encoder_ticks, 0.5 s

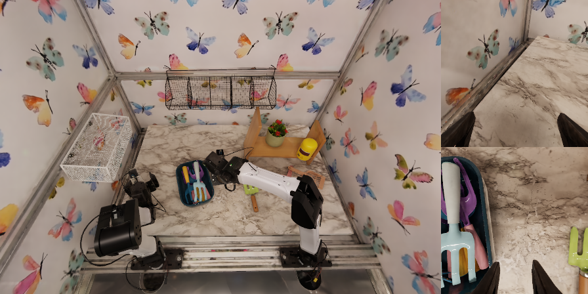R joints 55 113 97 -52 19 41, 309 39 142, 45 10 -89, 16 -99 -3, 35. L joints 16 85 11 56 -10 -5, 325 425 101, 85 43 -30, 45 -89 2, 93. Camera -110 51 902, 62 -1 -79, -1 -100 0
2675,3335,3148,1457,2266,2519,35,2228,3020,2178,2690,1929,1988,93

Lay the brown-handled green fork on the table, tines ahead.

2647,3182,3004,1446,2253,2511,36,2228,3020,2178,2690,1929,1988,93
